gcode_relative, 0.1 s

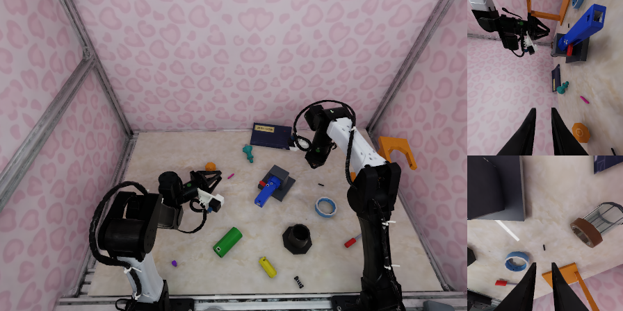R 459 -225 119, 5 -7 -100, 84 -54 8, 23. L 390 137 144, 56 -82 -9, -13 2 -99, 24. Camera -108 85 871, 63 -1 -78, -1 -100 0

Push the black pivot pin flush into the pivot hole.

T1 G91 G1 X-0.5 Y-2.2 Z-4.4 A-0.8 B0.4 C1.0 S24.0
T2 G91 G1 X0.0 Y0.0 Z0.0 A0.0 B0.0 C0.0 S24.2
